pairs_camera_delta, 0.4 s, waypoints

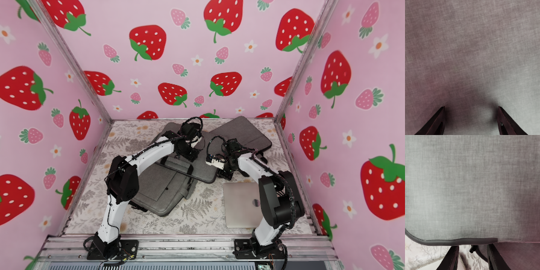R 91 196 899, -36 45 81, 38 -72 57, 36. L -61 106 944, 23 36 90, 80 46 -39, 60. Camera 879, -2 -63 -78

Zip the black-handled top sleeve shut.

R: position x=-1 y=-3 z=+0 rotation rx=+0.5 ry=-0.3 rz=+0.0 grip=-1 | L: position x=-4 y=+9 z=+7 rotation rx=-1.5 ry=-1.1 rz=+0.3 grip=+1
